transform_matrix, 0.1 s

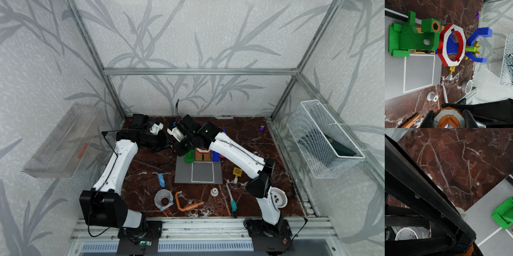R 294 132 245, 20 54 -82, 71 -65 -26, 38. L 318 153 261, 27 -74 -62, 9 -62 78, 26. Camera -111 61 894, 64 -1 -77, -1 -100 0
right matrix: 0.674 0.712 0.196 0.294 0.532 -0.652 0.540 0.132 0.512 -0.260 -0.819 0.245; gripper: 0.038
left matrix: 0.960 0.088 0.267 0.318 0.263 -0.617 -0.742 0.153 0.100 0.782 -0.615 0.261; gripper: 0.026

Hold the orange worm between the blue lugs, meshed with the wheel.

right gripper: 0.000
left gripper: 0.000
